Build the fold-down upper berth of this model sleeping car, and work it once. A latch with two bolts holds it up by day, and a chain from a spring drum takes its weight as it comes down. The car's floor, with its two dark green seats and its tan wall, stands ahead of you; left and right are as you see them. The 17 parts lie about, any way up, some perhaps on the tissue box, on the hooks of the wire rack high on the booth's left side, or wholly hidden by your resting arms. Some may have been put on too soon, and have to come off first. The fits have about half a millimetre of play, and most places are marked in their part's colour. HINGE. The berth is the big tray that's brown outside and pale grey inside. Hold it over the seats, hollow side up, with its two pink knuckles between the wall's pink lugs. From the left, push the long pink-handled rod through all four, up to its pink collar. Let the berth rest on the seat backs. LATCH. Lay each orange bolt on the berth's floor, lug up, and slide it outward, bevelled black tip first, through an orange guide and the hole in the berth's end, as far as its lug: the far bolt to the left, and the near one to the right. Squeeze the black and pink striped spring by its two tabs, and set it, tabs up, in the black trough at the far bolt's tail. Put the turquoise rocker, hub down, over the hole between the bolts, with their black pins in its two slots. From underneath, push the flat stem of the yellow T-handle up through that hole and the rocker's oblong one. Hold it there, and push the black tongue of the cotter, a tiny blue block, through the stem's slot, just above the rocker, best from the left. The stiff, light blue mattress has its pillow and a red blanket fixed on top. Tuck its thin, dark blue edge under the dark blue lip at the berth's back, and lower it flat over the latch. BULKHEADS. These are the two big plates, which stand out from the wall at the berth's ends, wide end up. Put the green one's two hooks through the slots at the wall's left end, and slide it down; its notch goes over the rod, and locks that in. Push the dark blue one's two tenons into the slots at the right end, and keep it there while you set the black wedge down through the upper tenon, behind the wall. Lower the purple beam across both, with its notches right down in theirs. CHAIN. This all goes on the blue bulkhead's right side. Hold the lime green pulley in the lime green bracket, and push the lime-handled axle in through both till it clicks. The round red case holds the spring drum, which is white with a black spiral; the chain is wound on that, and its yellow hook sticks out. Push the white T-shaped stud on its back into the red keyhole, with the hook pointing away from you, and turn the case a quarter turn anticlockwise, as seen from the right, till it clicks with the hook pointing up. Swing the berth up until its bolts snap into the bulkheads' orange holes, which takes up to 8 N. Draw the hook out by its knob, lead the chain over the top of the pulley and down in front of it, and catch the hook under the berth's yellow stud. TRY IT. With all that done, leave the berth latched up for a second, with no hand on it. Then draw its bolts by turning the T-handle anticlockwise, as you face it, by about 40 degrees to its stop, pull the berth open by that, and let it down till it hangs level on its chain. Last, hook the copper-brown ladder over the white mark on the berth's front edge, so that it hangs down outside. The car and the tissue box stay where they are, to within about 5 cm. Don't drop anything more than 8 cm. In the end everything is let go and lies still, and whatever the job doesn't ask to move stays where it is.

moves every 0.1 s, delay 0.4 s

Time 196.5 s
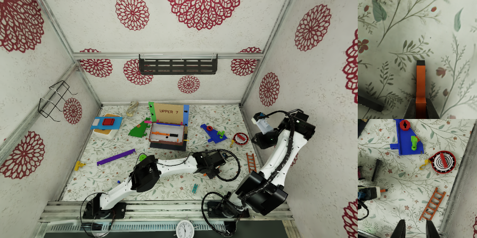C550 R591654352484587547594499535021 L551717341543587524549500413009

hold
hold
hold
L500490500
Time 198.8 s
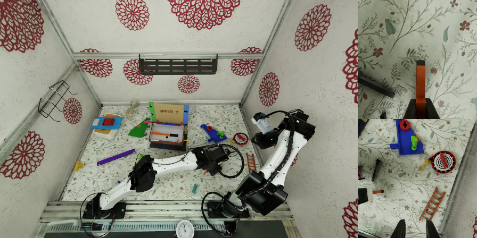C550 R591654352484587547594499535021 L551705341544587524549500413009

L500503500
L500503500
L500503500
L500503500
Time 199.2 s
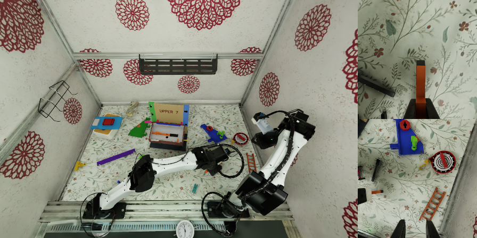C550 R591654352484587547594499535021 L551704341544587524549500413009

L500502500
L500502500
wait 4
L486501499500504500491
L471502498500507500491
L459498498501510500491
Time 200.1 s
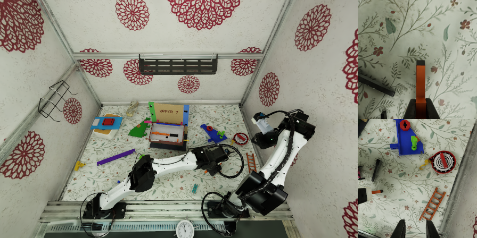C550 R591654352484587547594499535021 L551705340543587524549500413010

L477483503502508495491
L484477505503509492491
L482481502503511492491
L467491498502512496491
L476492500502510497491
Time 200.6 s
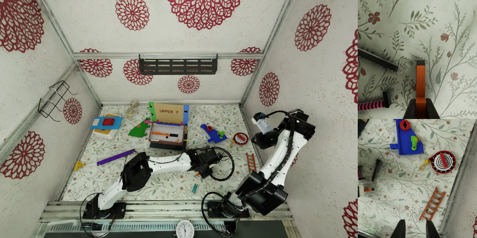C550 R591654352484587547594499535021 L538711338538591519545501411010

L478490501502510496491
L476490499502512496491
L464493496501513498491
L475491499501510497491
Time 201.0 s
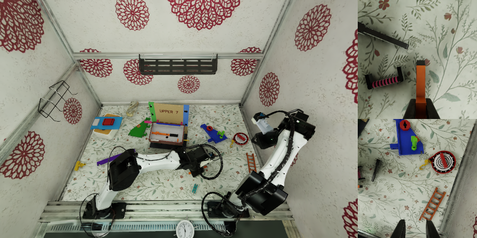C550 R591654352484587547594499535021 L528708338542589517537500407010

L477491499502511497491
L474493497502512497491
L463497495501513498491
L473495497501511498491
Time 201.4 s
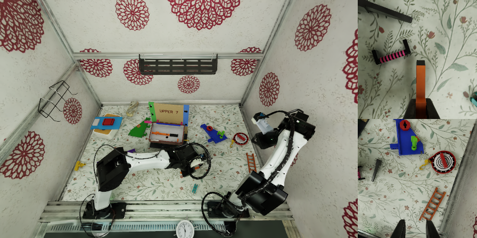C550 R591654352484587547594499535021 L517708338543589513529500404010

L475494498501511498491
L473495496501513498491
L462498493500514499491
L471497495500511499491
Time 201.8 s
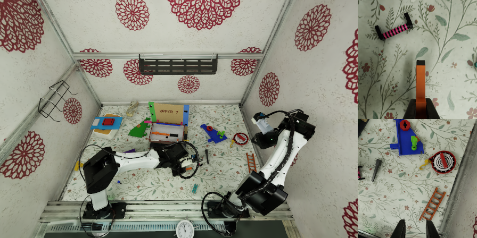C550 R591654352484587547594499535021 L506708337544589510521500402010

L472497494500512499491
L469499492499513499491
L458502490498514501491
L468500491498512501491
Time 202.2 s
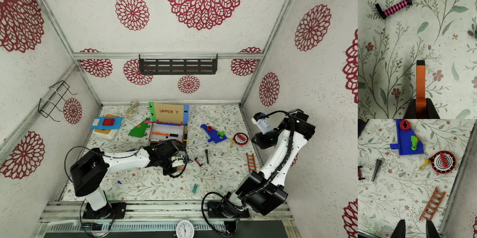C550 R591654352484587547594499535021 L495707337546589507513501401010

L469500490499513500491
L467501488498514500491
L456503488498514501491
L468501489497512501491
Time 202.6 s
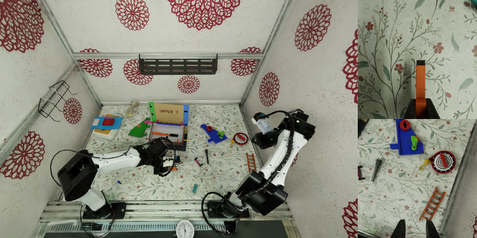C550 R591654352484587547594499535021 L484707337546589504505502400010

L468501487497513501491
L466501486497515501491
L457502485496515501491
L454502484496516501491
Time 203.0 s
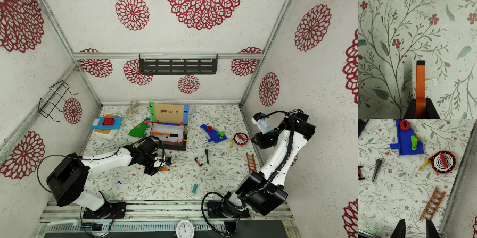C550 R591654352484587547594499535021 L473707337546589501496503400010

L455502482496517501491
L467502481496515500491
L471501480495514500491
L473501481495514499491
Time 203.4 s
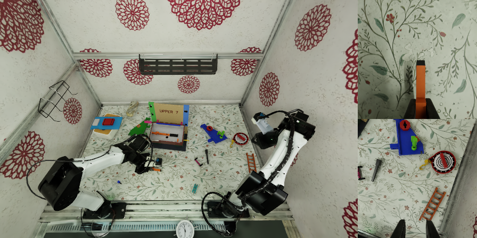C550 R591654352484587547594499535021 L461707337545589498488504401010

L478500483495511499491
L482505483495510499491
L487507483494509499491
L488509484494507499491
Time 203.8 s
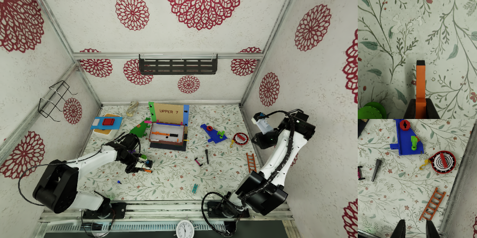C550 R591654352484587547594499535021 L450708336543590494477504403010

L493510486494505498491
L497512486493504498491
L500512488494503498491
L501511491494502498491
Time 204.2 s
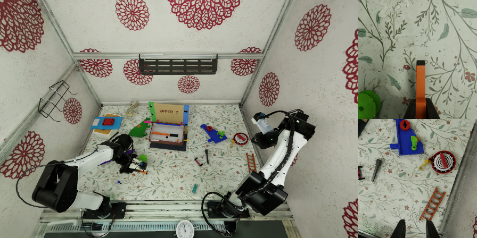C550 R591654352484587547594499535021 L443709335541591492471505405010

L502510492495501498491
L502510492495501498491
L502508491495501498491
L502505491494501498491
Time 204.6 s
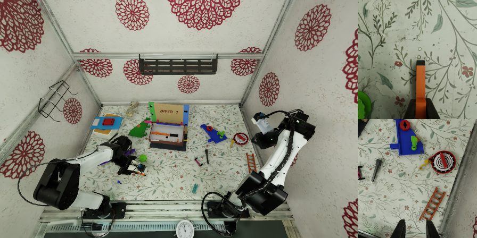C550 R591654352484587547594499535021 L441712334541591490468504405010

L501503491494501498491
L501502491494501498491
L501502490494500498491
L502502490494500498491
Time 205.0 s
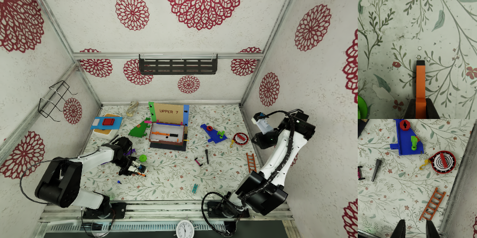C550 R591654352484587547594499535021 L442715334541591490467505406010

L501501491494500499491
L501500492495500499491
L500500494497500500491
L500499497
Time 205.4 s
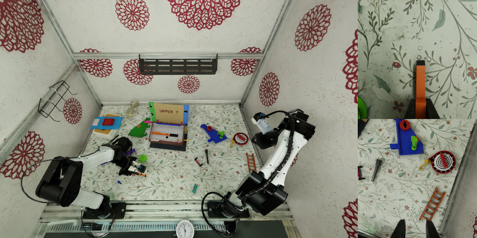C550 R591654352484587547594499535021 L442715334541591490467504406010

hold
hold
hold
hold
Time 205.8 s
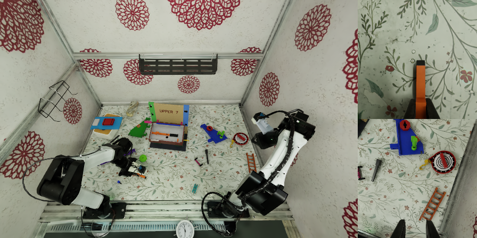C550 R591654352484587547594499535021 L442716332542590486467500406010

hold
L500501501
L500504501
L500506501
L500507501
L500508502
L501509502
L500507502
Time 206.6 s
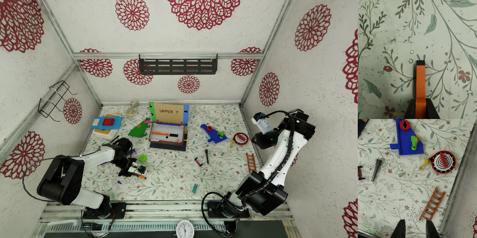C550 R591654352484587547594499535021 L442716331542590485467500406010

L499507502
L500500500500500500491
hold
hold
